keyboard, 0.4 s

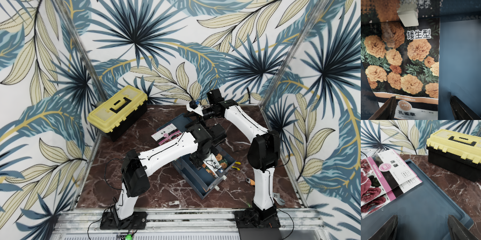R 41 657 524, -90 43 -7, -8 -1 100, 69. L 122 709 330, 19 98 8, -77 20 -60, 69. Camera 894, 1 78 63, 100 -1 0

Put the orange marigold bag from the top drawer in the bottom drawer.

L> d1 f4 w1
